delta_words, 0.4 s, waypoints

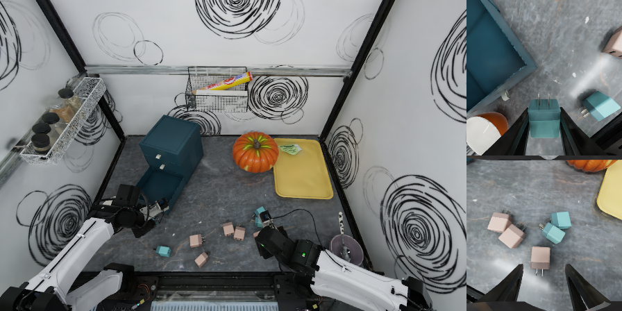R 126 807 280, -23 78 59, 92 -3 39, 65. L -310 795 326, 15 94 31, 58 17 -80, 40. Camera 887, 1 77 64, 100 -1 0

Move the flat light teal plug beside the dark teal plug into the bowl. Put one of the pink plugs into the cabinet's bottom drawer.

R left 27 down 35 away 25 tipaway 4 cw 2 tipleft 10 open 1 L left 83 up 16 away 37 tipaway 1 ccw 10 tipleft 2 close 40
